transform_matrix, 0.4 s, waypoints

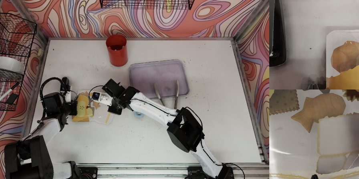R 317 153 28, 10 42 -90, 98 -20 2, 0. L 343 356 14, 63 -3 -78, -8 -100 -2, 0. Camera 34 34 906, 39 0 -92, 0 -100 0
right matrix: 0.176 0.979 0.103 0.317 0.884 -0.203 0.420 0.153 0.432 0.018 -0.902 0.028; gripper: 0.000
left matrix: 0.775 -0.076 0.627 0.343 -0.074 -0.997 -0.030 0.356 0.627 -0.023 -0.778 0.014; gripper: 0.000

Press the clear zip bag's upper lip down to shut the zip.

right matrix: 0.198 0.977 0.074 0.312 0.906 -0.212 0.366 0.140 0.373 -0.005 -0.928 0.007
left matrix: 0.785 -0.090 0.613 0.337 -0.074 -0.996 -0.051 0.335 0.615 -0.006 -0.788 0.012
